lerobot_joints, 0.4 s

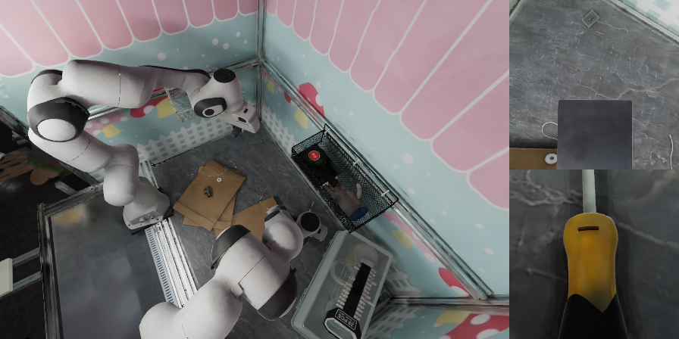R joints 11 41 4 -119 13 174 16, 593 -151 21, 22 13 -97, 51 -86 0, 59. L joints -17 -15 14 -136 7 128 6, 487 291 349, 13 3 -99, 52 -85 4, 26. Camera 232 -302 1087, 25 44 -86, 87 -49 0
{"right_j1.pos": 11.0, "right_j2.pos": 40.7, "right_j3.pos": 4.3, "right_j4.pos": -119.3, "right_j5.pos": 12.5, "right_j6.pos": 173.9, "right_j7.pos": 15.9, "right_grip.pos": 75, "left_j1.pos": -17.2, "left_j2.pos": -14.8, "left_j3.pos": 13.8, "left_j4.pos": -135.6, "left_j5.pos": 7.4, "left_j6.pos": 128.5, "left_j7.pos": 6.0, "left_grip.pos": 34}

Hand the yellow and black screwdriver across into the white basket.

{"right_j1.pos": 10.7, "right_j2.pos": 41.7, "right_j3.pos": 4.7, "right_j4.pos": -118.4, "right_j5.pos": 12.6, "right_j6.pos": 174.2, "right_j7.pos": 15.9, "right_grip.pos": 75, "left_j1.pos": -6.4, "left_j2.pos": -27.7, "left_j3.pos": 11.2, "left_j4.pos": -132.6, "left_j5.pos": 15.3, "left_j6.pos": 111.7, "left_j7.pos": -13.4, "left_grip.pos": 0}
